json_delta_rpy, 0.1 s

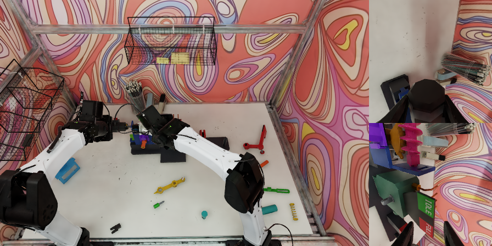R 413 16 231, 80 1 -60, 60 2 80, 39. L 440 266 174, 65 1 -76, 76 2 65, 45. Camera -129 -56 880, 64 0 -77, -1 -100 0

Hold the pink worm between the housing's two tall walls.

{"right": {"grip": 0.41}, "left": {"position": {"x": -1.7, "y": -1.6, "z": -0.4}, "rotation": {"roll": -0.3, "pitch": 1.8, "yaw": 0.0}, "grip": 0.34}}
